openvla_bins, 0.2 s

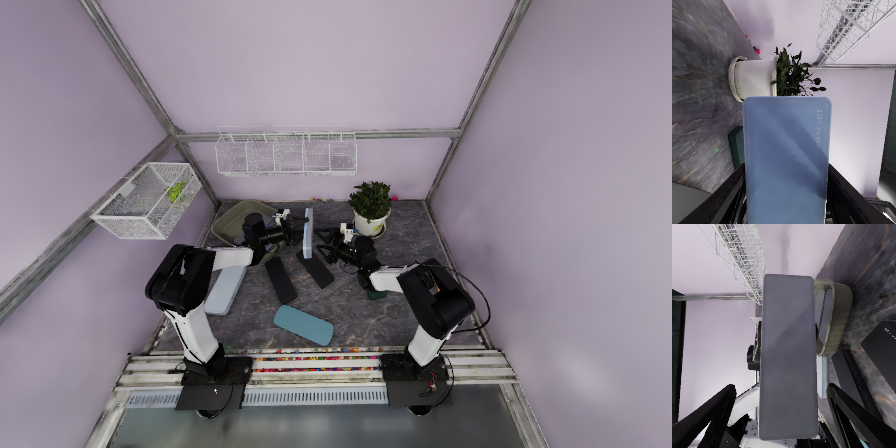R -62 57 728, -87 -37 33, 1 65 76, 89. L -116 11 779, 93 -24 27, 5 -66 -75, 68. Camera 794, 0 -63 -77

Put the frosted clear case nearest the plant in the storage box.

131 147 125 146 137 102 255 109 124 131 143 89 139 77
